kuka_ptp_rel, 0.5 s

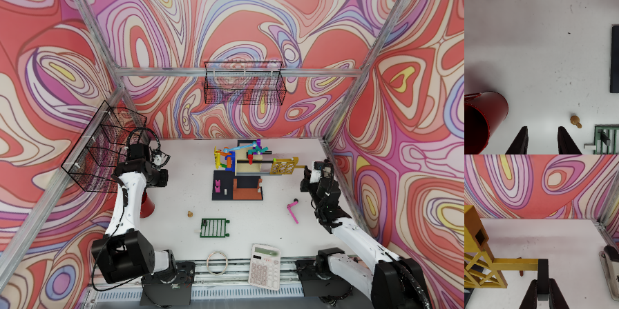R joints 7 58 23 22 7 1, 347 -284 194, 97 -1 -25, 0 -100 1, 10. L joints 12 79 74 -62 7 11, 309 348 201, 40 -4 -91, -1 -100 5, 27. Camera -123 65 890, 64 -2 -77, -2 -100 1

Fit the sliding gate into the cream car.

R: PTP_REL {A1 4.55, A2 0.64, A3 0.69, A4 -0.43, A5 4.92, A6 1.20}
R: GRIP(0.0)
L: GRIP(27.6)
